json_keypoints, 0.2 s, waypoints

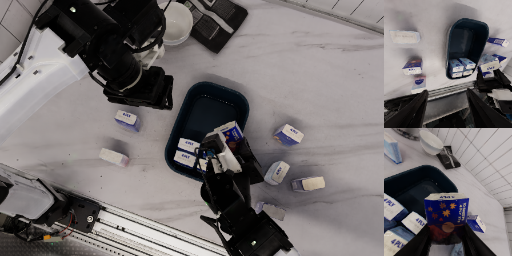R 271 -54 119, 82 21 -52, 49 -74 47, 44. L 283 136 197, -6 -31 -95, 10 -95 31, 70. Camera 145 0 751, 20 7 -98, 34 -94 0
{"right": {"points": [171.8, -80.0, 181.7, 255.1, -30.8, 103.9, 286.2, -77.8, 133.6]}, "left": {"points": [290.3, 173.1, 310.6, 287.7, 93.0, 210.6, 278.6, 178.2, 183.1]}}

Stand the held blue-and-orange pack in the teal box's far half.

{"right": {"points": [172.0, -76.9, 196.2, 263.2, -26.2, 131.3, 287.5, -66.7, 155.6]}, "left": {"points": [305.4, 139.2, 308.3, 299.7, 49.0, 217.1, 276.8, 130.5, 183.4]}}
